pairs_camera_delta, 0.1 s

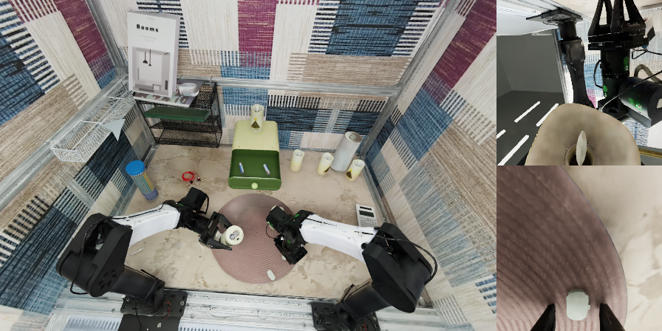R 143 330 772, -1 67 75, 59 61 -54, 38. L -51 233 664, 92 34 -19, 39 -77 51, 52. Camera 817, 1 -66 -75

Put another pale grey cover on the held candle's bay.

R: position x=+0 y=+0 z=+2 rotation rx=+0.1 ry=-0.1 rz=+0.0 grip=+1 | L: position x=+0 y=+0 z=+0 rotation rx=+0.0 ry=-0.1 rz=+0.0 grip=-41
